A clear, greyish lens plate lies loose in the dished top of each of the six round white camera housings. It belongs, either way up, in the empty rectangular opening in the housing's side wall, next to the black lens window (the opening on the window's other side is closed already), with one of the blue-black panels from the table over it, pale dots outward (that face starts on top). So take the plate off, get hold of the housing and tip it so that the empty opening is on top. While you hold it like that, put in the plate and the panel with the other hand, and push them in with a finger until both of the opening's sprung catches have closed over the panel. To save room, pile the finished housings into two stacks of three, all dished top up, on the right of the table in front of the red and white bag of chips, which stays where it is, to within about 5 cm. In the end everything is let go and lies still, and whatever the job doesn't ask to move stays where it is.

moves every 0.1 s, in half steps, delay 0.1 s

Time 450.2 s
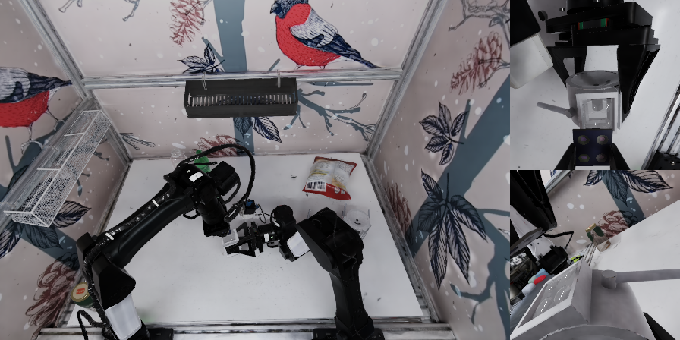C549 R473690339403500474479558579078 L471672340514599501524498403027

L506508497504494501500
L508506500506494500500
L510504501506494500500
L509500503506494500500
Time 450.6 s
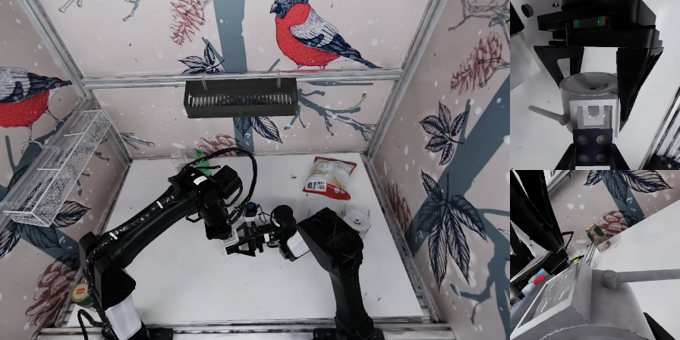C549 R473690339403500474479558579078 L472675339513599500527497404027

L504498501504494499500
L501496501
L500494500
L500490500
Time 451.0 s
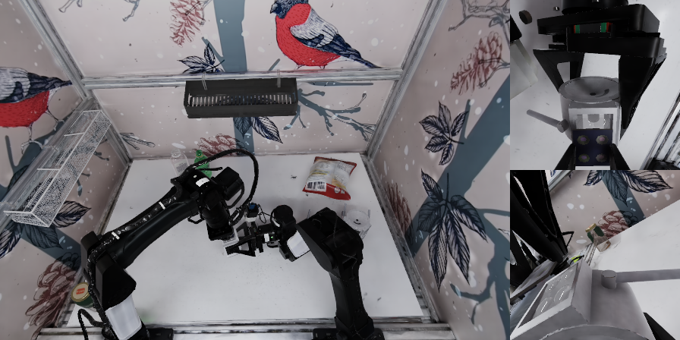C549 R473690339403500474479558579078 L473676339513599501528497404027

L500490500
L499490499
L499490499
L499490499
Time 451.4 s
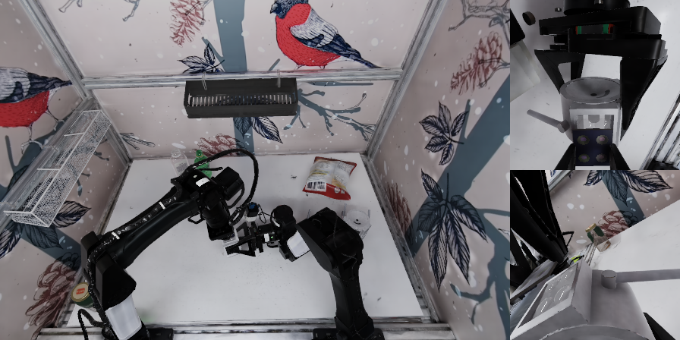C549 R473690339403500474479558579078 L473676339513599501529497404027

L499490499
L497490500
L497490500
L499490499
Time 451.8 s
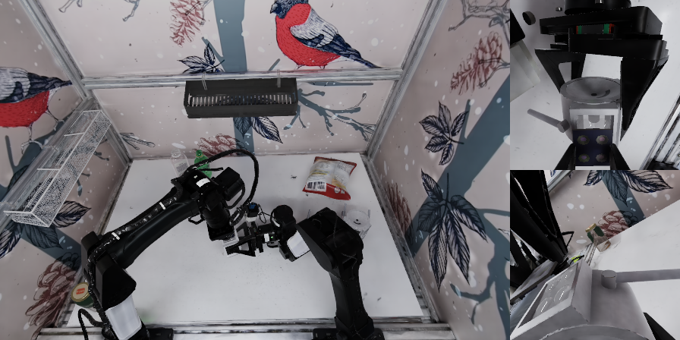C549 R473690339403500474479558579078 L473676339512599502530498405027

L499490499
L499492499
L499492499
L500494500
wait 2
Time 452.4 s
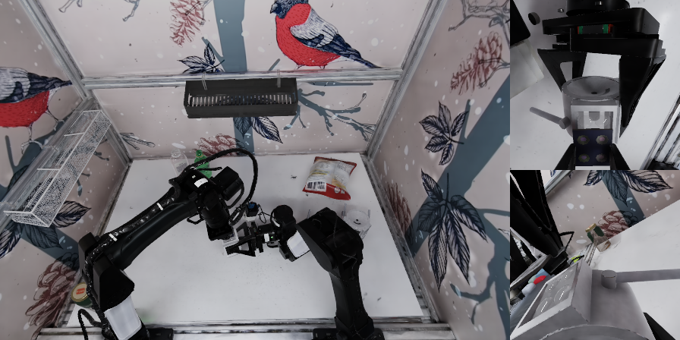C549 R473690339403500474479558579078 L472675339513599503530499405027

hold
L503506500
L503512500
L503518500
L503518500
L504522499
L504520499
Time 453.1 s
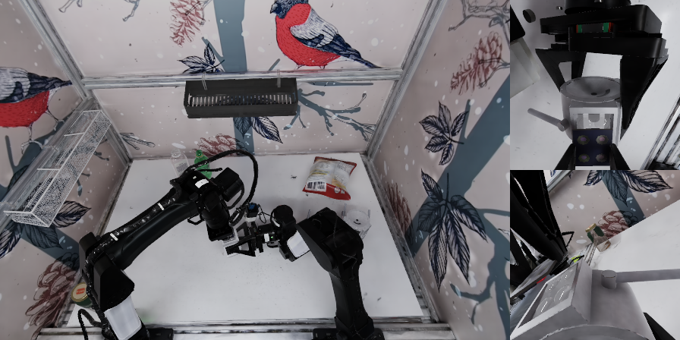C549 R473690339403500474479558579078 L473676339513599502530498404027

L503518500
L503512500
L503508500
L501508501
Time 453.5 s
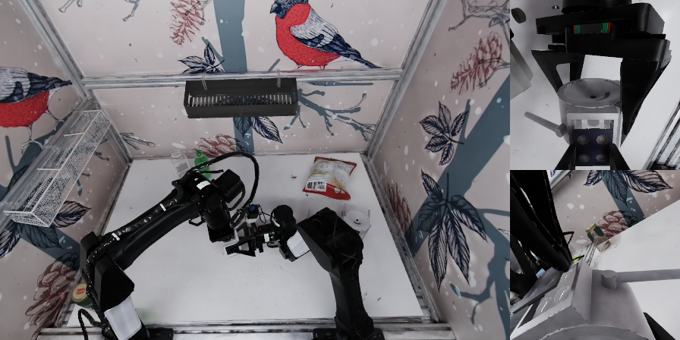C549 R473690339403500474479558579078 L473678339513599502529498404027

L500508500
L501508499
L501506499
hold
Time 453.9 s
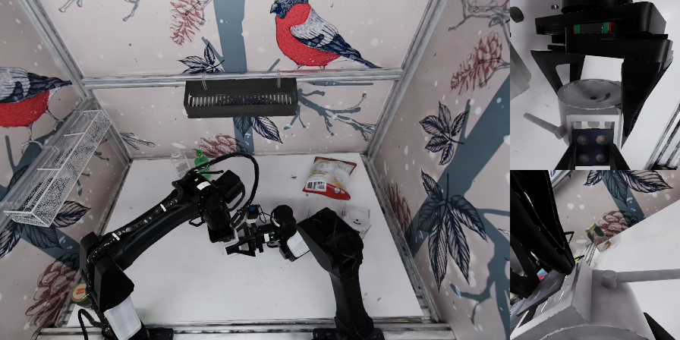C549 R473690339403500474479558579078 L473679339513599502529498404027

hold
hold
hold
hold
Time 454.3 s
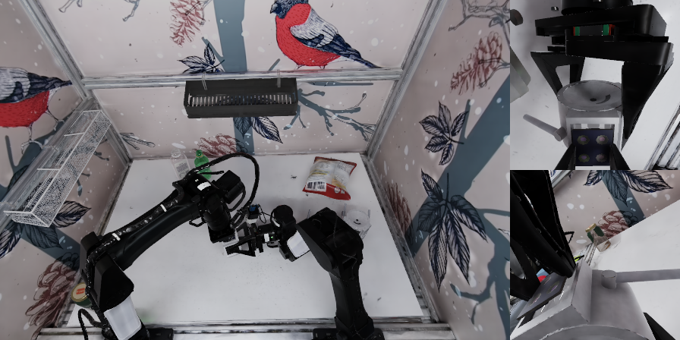C549 R473690339403500474479558579078 L473679339513599503530499404027

L499500499500500500514
hold
hold
L500500500500500500491
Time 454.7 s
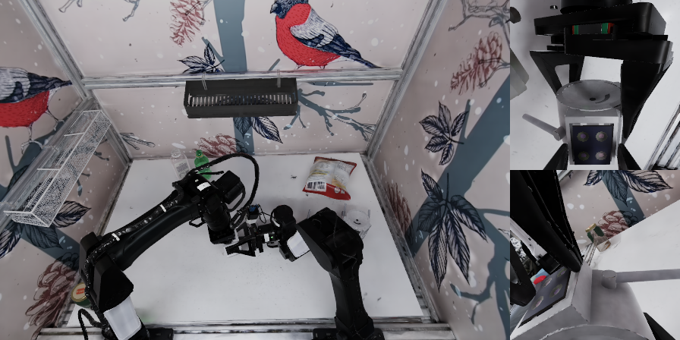C549 R473690339403500474479558579078 L473679339513599503530499404040

L500502500500500500491
L500502500500500500495
L500502500
L501500501
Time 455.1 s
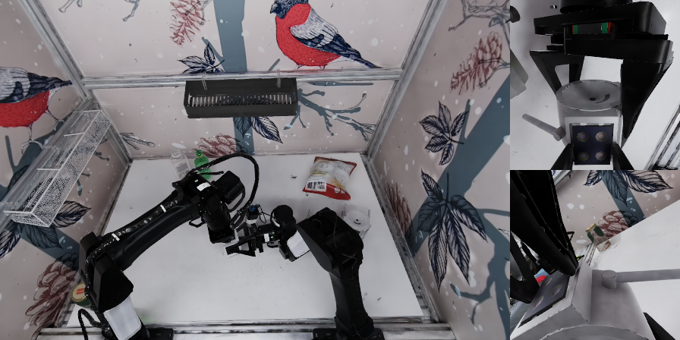C549 R473690339403500474479558579078 L473679339513599503530499404032

hold
L500492500
L500484500
L503478503504496487500
L506474506510492473500
L506478506512488462500
L511482508512488453500
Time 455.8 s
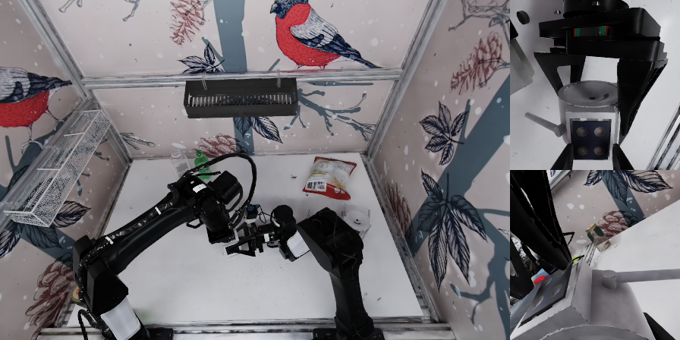C549 R473690339403500474479558579078 L473678338516599505530500405032

L519488515512486450475
L527494518512488448475
L528494520510492462489
L528488520507496473500
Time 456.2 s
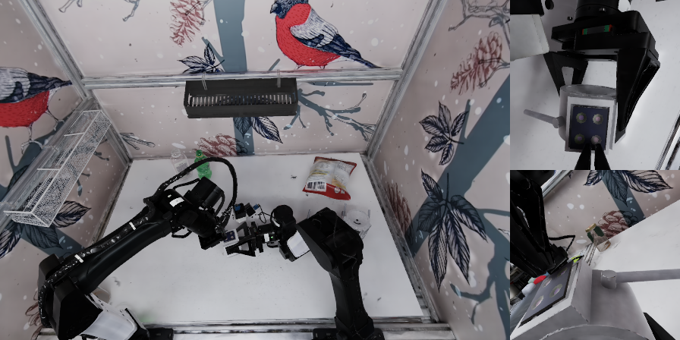C549 R473690339403500474479558579078 L471677337536592513538498407005

L528484522506498480500
L520492514503500486500
L513496510500500492500
L509496508500500494500
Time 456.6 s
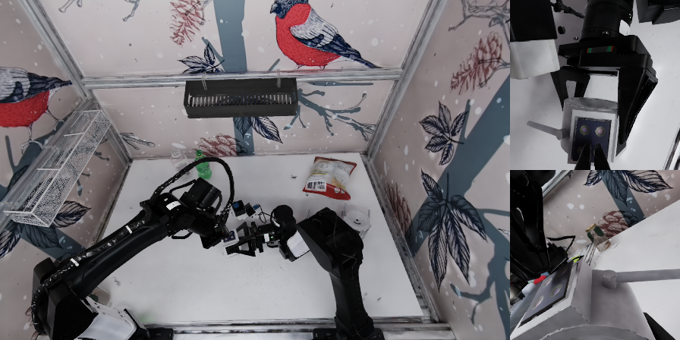C549 R473690339403500474479558579078 L473676338543589516539498408005

L507496507
L506498506
L504500504
hold
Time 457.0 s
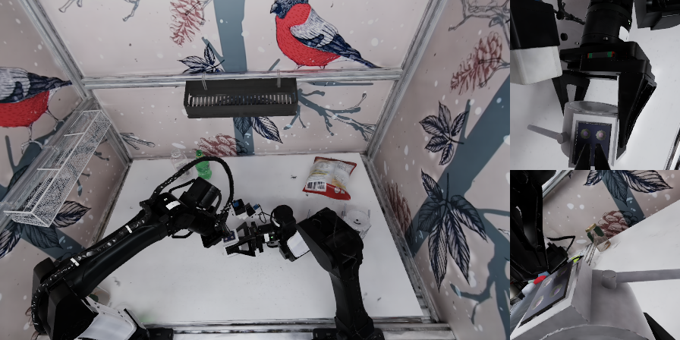C549 R473690339403500474479558579078 L474676339545588516539497408005

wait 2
L501508504
L503514506500500500500
L503520506
L503524503
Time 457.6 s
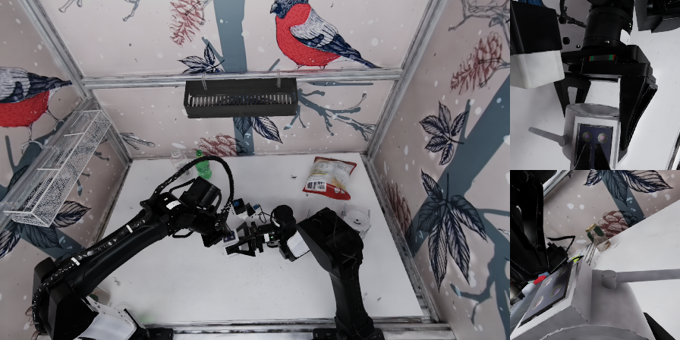C549 R473690339403500474479558579078 L475676340546587517539498408005

R500494500504500501490 L491548492493500507500
R500488503507500504490 L481562485487498513500
R500488503507500504490 L481558485487498513500
R499480504513500507490 L474556480486498517500
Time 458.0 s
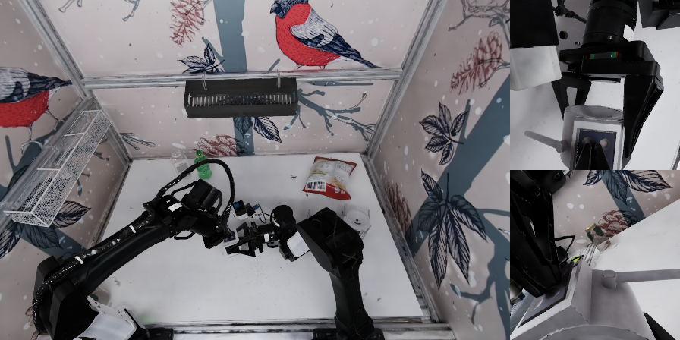C549 R473690339403500474479558578078 L475679340545587517539497408005

R499476504517500508490 L469564475482498521500
R499472507520500511490 L463572469478498526500
R499470507520500511490 L463570469479498524500
R499474507523500511490 L460574466476498527500
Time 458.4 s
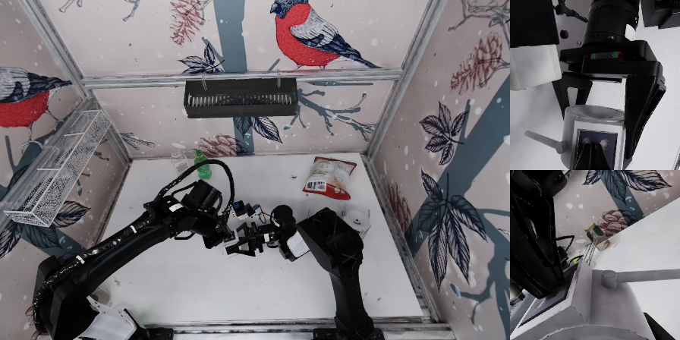C549 R473690339403500474479559578078 L475680340545588516539497408005

R499478504523500511490 L457574464476496530500
R499478504524500513490 L456576462475496531500
R499480504524500513490 L453578459475496531500
R499480504526500514490 L449580458473496533500
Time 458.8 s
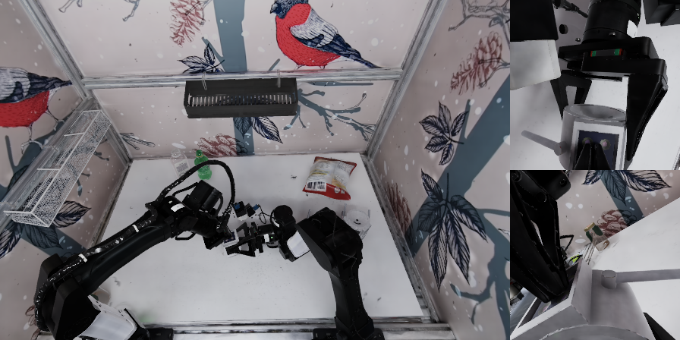C549 R473691339403501474480558579078 L474681340545588516540496408005

R499478504527500515490 L447580457473496533500
R499478504526500514490 L447576457473498533500
R499474504526500514490 L450572457475498531500
R499470504524500513490 L450566457475498531500
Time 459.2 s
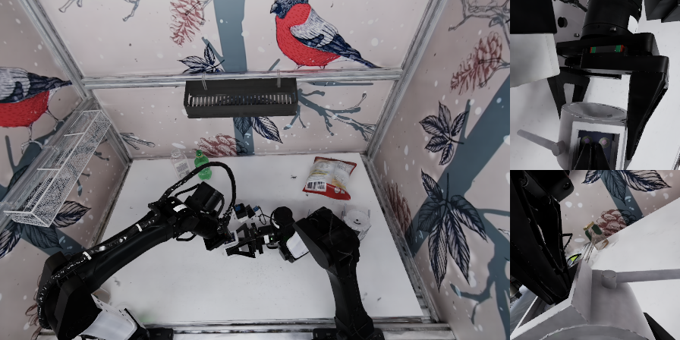C549 R473692339403500474479557579078 L474684340543589514540495408005

R499470504524500513490 L450566457476498530500
R499470504524500513490 L450566457476498530500
R499470504524500513490 L450566457476498530500
R500470503521500513490 L450566457476498530500
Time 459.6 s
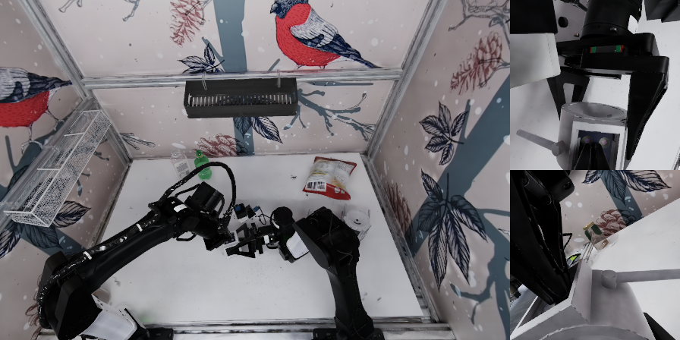C549 R473692339403500475479556580078 L474684339543589514540495408005

R500470503521498513490 L450566457476498530500
R499470501520498511490 L450566457476498530500
R499472501516498510490 L449568458475498531500
R499476501514498508490 L449570458476498533500
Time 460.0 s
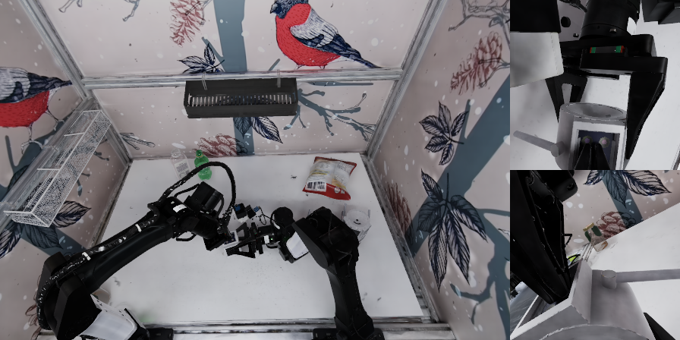C549 R473692339403499475478553582078 L474683339544589514540495408005

R499478501513498507490 L449572458476498533500
R499480501510498507490 L449574458475498534500
R499482501509498506490 L447576457475498534500
R499482499509500506490 L447576457475498534500
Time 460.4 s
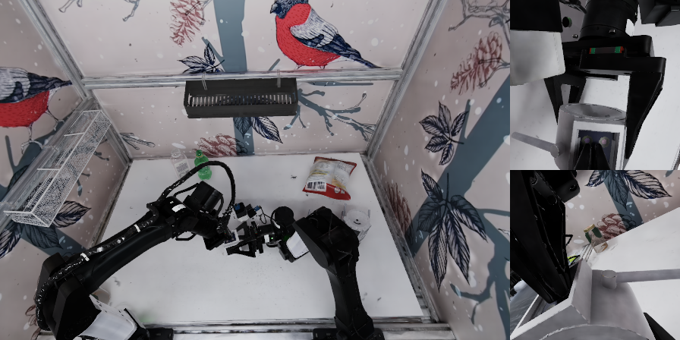C549 R473691339403499475477551583078 L475682340545588515540495408005

R499484499507500504490 L446578455473496536500
R499486499507500504490 L446580455473496536500
R499486499507500504490 L445580457473496536500
R500486497500500500490 L460556469482498524500
R499488496490500496490 L476530479489500514500
R499490496484500493490 L486516486494500509500
R500496494482500490490 L489490489497502506500
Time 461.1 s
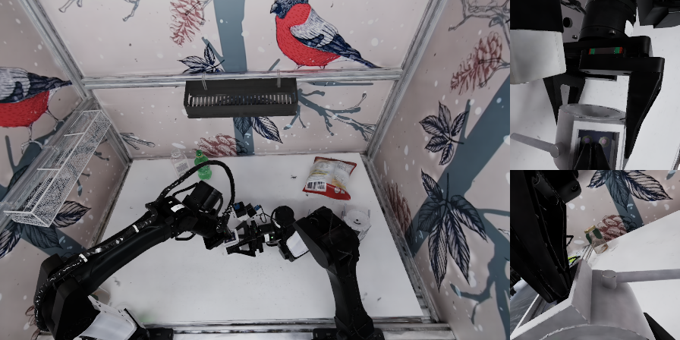C549 R473690340403498474477550584078 L475681340546588516539496408005

R500508494477500489490 L491472492499502504500
R500522492474500486490 L494466494499502504500
R501536490470500485490 L491462494
R503554489466500480490 L489458492496500507500
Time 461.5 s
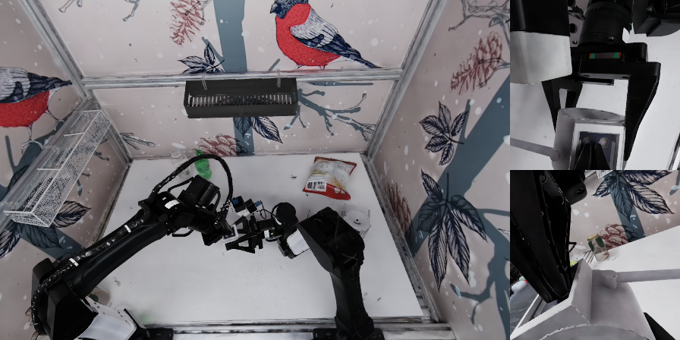C549 R473682340404495474475542587078 L475673340548586518539497408005

R503568489459500476490 L460470492496500507540
R503580491452500472490 L432482489496500507540
R516578493450510468490 L404496495499500510540
R530568487454516466490 L378500504506494514540
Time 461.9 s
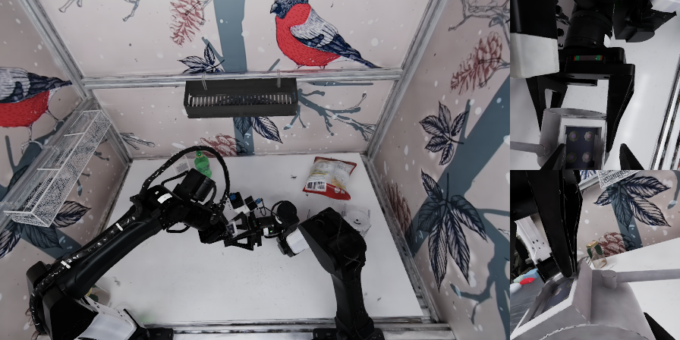C549 R473679341403493475475538589078 L473667339551585513537492408049

R538562493453524465490 L384506490503500514540
R545574505452534461490 L398510473500508511521
R551598519446540455490 L405508468499510507506
R557616525440544452490 L408510468497510506500
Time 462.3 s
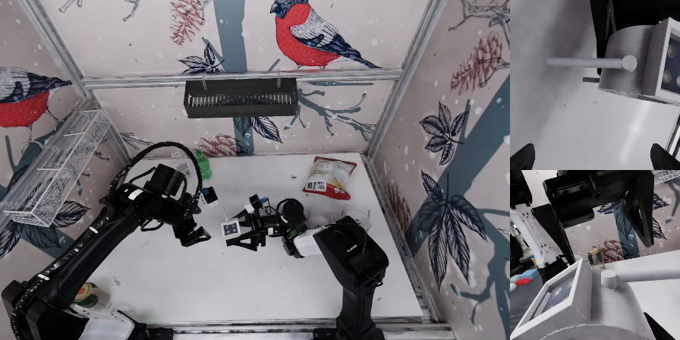C549 R477668338402494481480529593078 L455666342546586520544497410094

R567624524442548448490 L413506465496512504500
R577628522443550444490 L418504464496514501500
R561636515442540448490 L447506465496516501500
R542648505439526454490 L477508463494516500500
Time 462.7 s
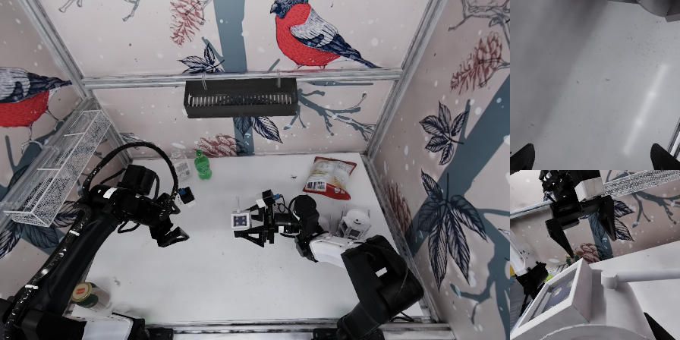C549 R485663343400499501501526597078 L439666342545587521546498411094

R524666496432516458490 L503508463494516500500
R518668490429512461490 L507506467494512500500
R518656487432510467490 L504506470494510500500
R517650486433508468490 L504504473494508500500
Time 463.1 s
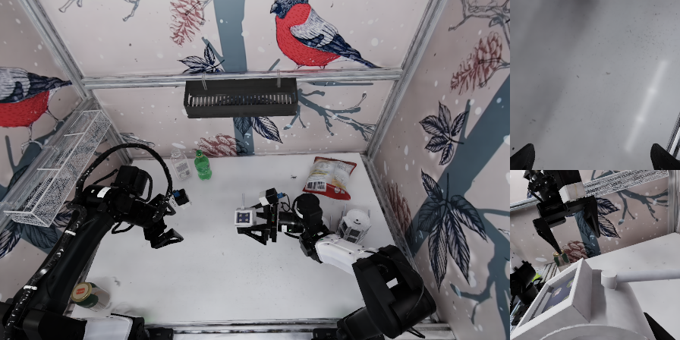C549 R487664344400504508508526596078 L437666341545587520543498410094

R540632491442518459490 L503504477494506500500
R562598500454526455490 L503502486
R579562502470530451490 L503502491
R585538497478528448490
